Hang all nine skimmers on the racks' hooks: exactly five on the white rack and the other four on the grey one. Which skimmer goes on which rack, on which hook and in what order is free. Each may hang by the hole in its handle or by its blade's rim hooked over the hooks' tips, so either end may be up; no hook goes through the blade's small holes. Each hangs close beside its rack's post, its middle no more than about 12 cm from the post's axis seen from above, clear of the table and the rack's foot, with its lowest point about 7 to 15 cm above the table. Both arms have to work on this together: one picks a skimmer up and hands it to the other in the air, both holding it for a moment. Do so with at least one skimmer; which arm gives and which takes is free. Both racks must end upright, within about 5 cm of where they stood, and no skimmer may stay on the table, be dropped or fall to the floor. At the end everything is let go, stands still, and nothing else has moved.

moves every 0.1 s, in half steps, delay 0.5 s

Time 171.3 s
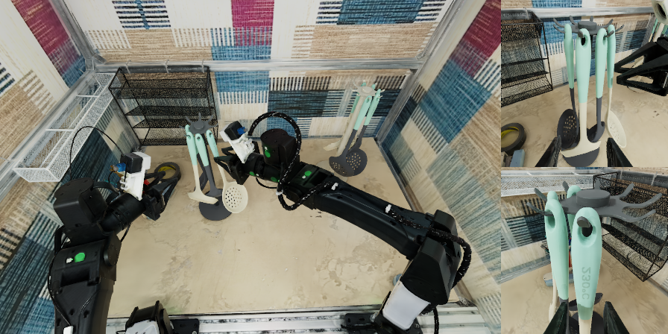C551 R477616352417523551553500585031 L448615332550523584586498449040

R521538479492496490500
R517536483492498492500
R515536487492498492500
R513532489494498492500
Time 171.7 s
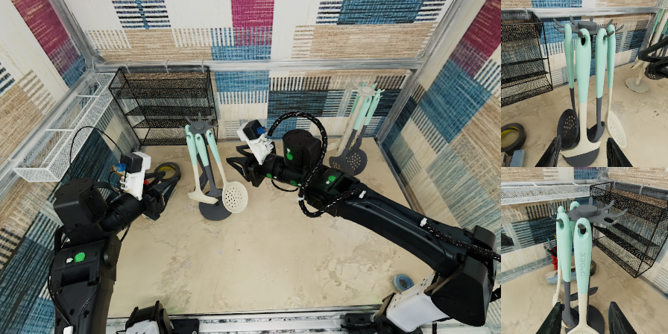C551 R487611347417520553554500584039 L448615332550523584586498449040

R513530489494498492500
R513532489494498492500
R513532489494498492500
R506534492494496492500
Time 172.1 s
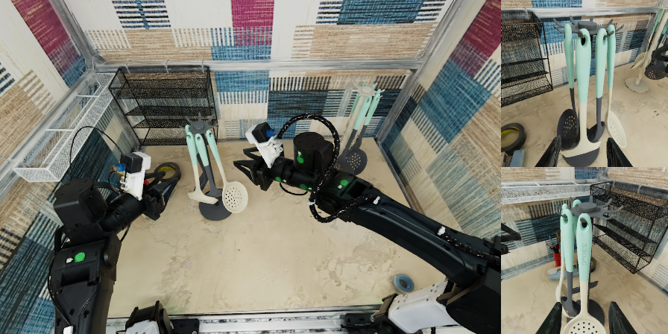C551 R491610344418521553554500584039 L448615332550523584586498449040

R502538494494496492500
R496540496492496492500
R496540496492496492500
R496538496494496492500
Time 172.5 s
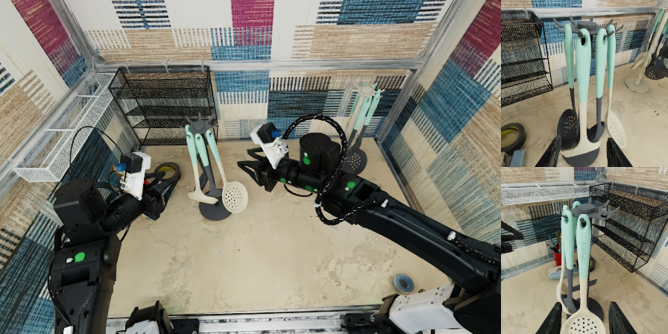C551 R493609342418520553554500584039 L448615332550523584586498449040

R496536496494496492500
R496534498494498492500
R498522500496498494500
R496514500
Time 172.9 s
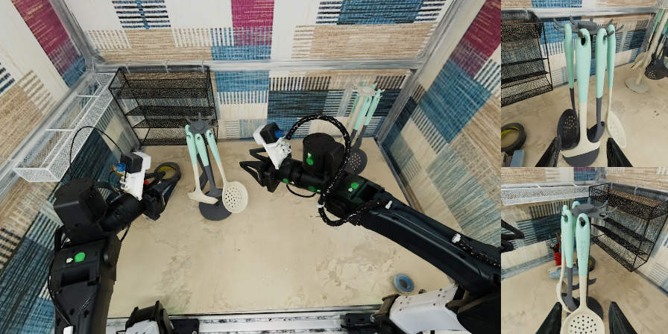C551 R494609342418520553554500584039 L448615332550523584586498449040

R496512502
R498510502
R498508502
R498506502
